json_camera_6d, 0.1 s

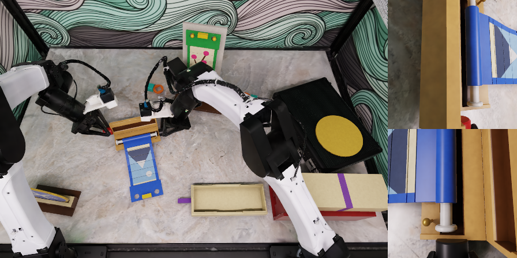R -92 4 762, -51 60 61, -25 -79 56, 24. L -265 4 734, 61 51 60, 23 61 -75, 24. Camera 708, 1 -47 -88
{"right": {"position": [-0.092, 0.004, 0.762], "rotation": [-0.820, -0.131, -0.557, -0.255, -0.788, 0.560], "gripper": 0.024}, "left": {"position": [-0.265, 0.004, 0.734], "rotation": [0.754, -0.604, -0.257, 0.235, 0.614, -0.754], "gripper": 0.024}}

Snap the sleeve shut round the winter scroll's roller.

{"right": {"position": [-0.092, 0.004, 0.762], "rotation": [-0.820, -0.131, -0.557, -0.255, -0.788, 0.560], "gripper": 0.000}, "left": {"position": [-0.266, 0.000, 0.737], "rotation": [0.762, -0.587, -0.276, 0.247, 0.656, -0.713], "gripper": 0.000}}
